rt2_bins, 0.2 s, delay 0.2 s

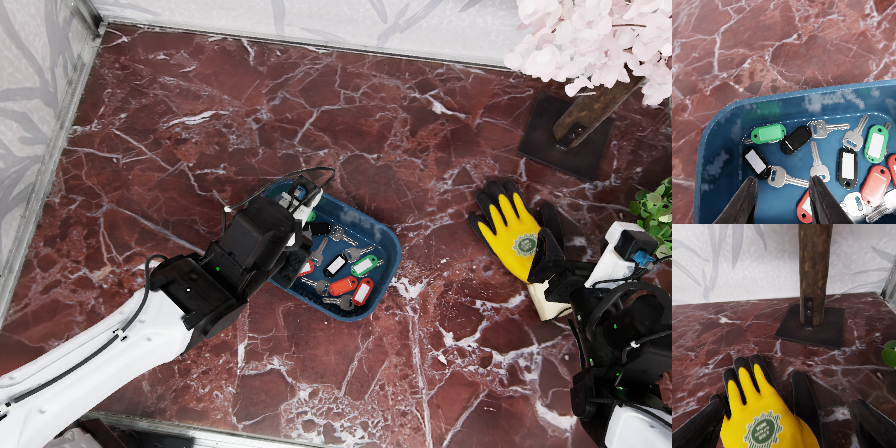R 386 -309 115, 94 8 -32, 5 -99 -9, 88. L 349 102 98, 61 -24 -76, -45 -89 -9, 35. Camera 158 15 766, 30 4 -95, 14 -99 1

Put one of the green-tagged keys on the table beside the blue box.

0 128 128 128 128 128 128 0 126 106 126 130 138 111 157
